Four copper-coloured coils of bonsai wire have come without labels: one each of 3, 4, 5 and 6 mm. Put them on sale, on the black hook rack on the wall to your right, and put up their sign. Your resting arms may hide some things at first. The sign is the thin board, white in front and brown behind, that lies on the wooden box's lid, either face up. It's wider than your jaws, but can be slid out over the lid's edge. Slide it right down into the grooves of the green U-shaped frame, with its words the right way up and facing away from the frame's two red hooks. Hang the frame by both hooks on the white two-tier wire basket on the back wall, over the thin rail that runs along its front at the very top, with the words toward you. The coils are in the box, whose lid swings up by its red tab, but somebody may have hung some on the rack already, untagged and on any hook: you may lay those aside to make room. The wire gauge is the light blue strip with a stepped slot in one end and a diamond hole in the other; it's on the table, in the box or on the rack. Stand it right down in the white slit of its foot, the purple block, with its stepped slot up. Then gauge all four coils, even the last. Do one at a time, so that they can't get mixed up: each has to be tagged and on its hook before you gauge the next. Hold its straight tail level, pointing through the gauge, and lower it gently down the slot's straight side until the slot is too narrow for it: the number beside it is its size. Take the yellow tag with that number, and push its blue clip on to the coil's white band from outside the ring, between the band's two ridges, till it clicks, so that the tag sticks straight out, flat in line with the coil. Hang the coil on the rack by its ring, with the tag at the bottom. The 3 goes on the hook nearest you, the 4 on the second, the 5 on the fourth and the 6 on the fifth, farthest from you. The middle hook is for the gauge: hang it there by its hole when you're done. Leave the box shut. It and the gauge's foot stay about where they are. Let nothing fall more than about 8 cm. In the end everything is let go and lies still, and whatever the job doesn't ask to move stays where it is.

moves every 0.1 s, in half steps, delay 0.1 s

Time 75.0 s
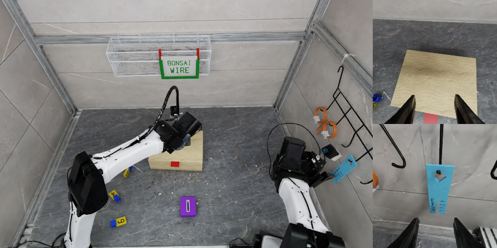C550 R623668337596527512513496401052 L488675383494572569600500510055

R507500508 L496502502
R505502507 L496512499
R505502507 L497514498
R505502507 L498514496
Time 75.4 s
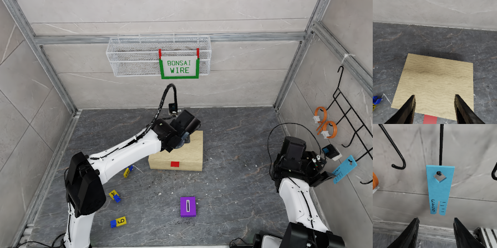C550 R623668337596527512513497401052 L488674384494571570599498510055

R502502504 L498514496
L500514497
L500510497
L501508498
